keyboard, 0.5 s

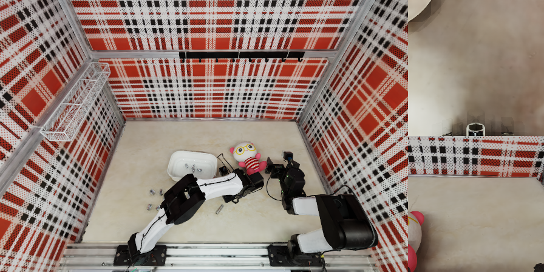R 358 770 492, 7 22 97, 100 -4 -6, 87. L 113 869 372, -17 93 33, 91 2 42, 32. Camera 886, 0 77 64, 100 0 0

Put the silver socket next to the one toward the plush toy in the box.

L> w1
